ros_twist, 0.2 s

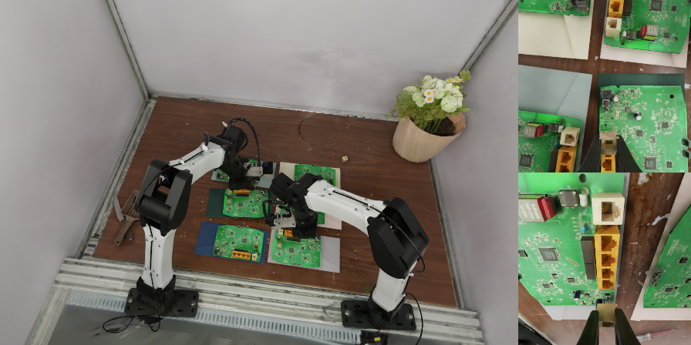R 219 -106 52, -2 -21 -98, 100 -9 0, 15. L 373 75 50, 0 -48 -88, -100 -2 1, 15. Camera -149 36 959, 54 2 -84, 5 -100 2

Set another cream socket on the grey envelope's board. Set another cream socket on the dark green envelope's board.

right_twist: {linear: {x: 0.001, y: 0.001, z: -0.012}, angular: {x: 0.00, y: 0.00, z: 0.00}}
right_gripper: {position: 0.012}
left_twist: {linear: {x: 0.000, y: 0.001, z: -0.011}, angular: {x: 0.00, y: 0.00, z: 0.00}}
left_gripper: {position: 0.011}
